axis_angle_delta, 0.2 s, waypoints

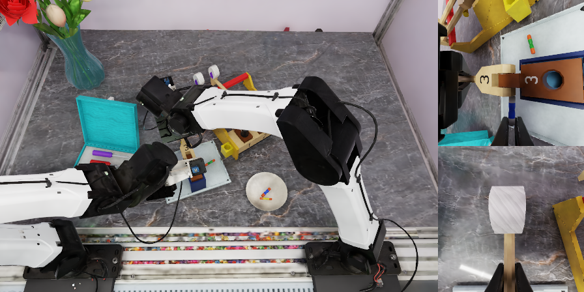R 325 93 57, 49 16 -86, 33 -95 1, 9. L 207 106 64, 64 -27 -72, -77 -24 -60, 6. Camera -120 2 709, 51 -2 -86, -1 -100 1

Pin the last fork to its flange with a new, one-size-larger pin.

right position: 0.0 0.0 0.0; rotation: 0.38 -0.89 -0.26 0.1; gripper: 0.0
left position: 0.4 -0.3 0.5; rotation: -0.60 -0.58 0.55 1.7; gripper: 0.0
